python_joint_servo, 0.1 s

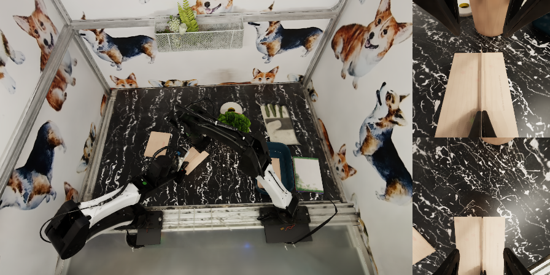R joints 54 130 131 -89 11 100, 276 40 148, 15 -10 -98, -70 -72 -4, 50. L joints -45 52 15 4 -1 -1, 212 103 99, 60 -57 -56, -68 -73 0, 2. Camera -191 1 983, 52 1 -86, -3 -100 -3
right.servo_j([0.942, 2.273, 2.283, -1.562, 0.192, 1.746])
right.gripper.move(0.050)
left.servo_j([-0.780, 0.916, 0.264, 0.064, -0.012, -0.015])
left.gripper.move(0.002)

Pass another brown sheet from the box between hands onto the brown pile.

right.servo_j([0.931, 1.997, 1.820, -1.341, 0.200, 1.580])
right.gripper.move(0.058)
left.servo_j([-0.538, 0.924, 0.219, 0.222, 0.057, 0.029])
left.gripper.move(0.000)
